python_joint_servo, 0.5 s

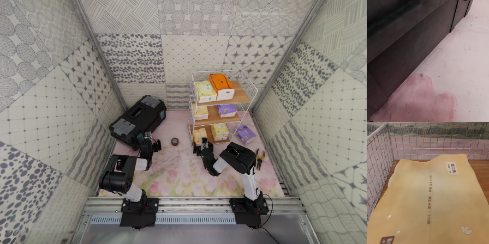R joints 44 123 38 68 36 10, 382 -66 35, 96 12 -25, 12 -99 0, 92. L joints -6 90 22 40 -10 -6, 378 289 62, 88 7 -47, 9 -100 3, 93. Camera -119 76 892, 63 -1 -77, 0 -100 1
right.servo_j([0.772, 2.139, 0.656, 1.181, 0.631, 0.177])
right.gripper.move(0.092)
left.servo_j([-0.113, 1.570, 0.382, 0.702, -0.173, -0.102])
left.gripper.move(0.093)

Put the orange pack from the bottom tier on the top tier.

right.servo_j([0.767, 2.139, 0.665, 1.165, 0.623, 0.165])
right.gripper.move(0.093)
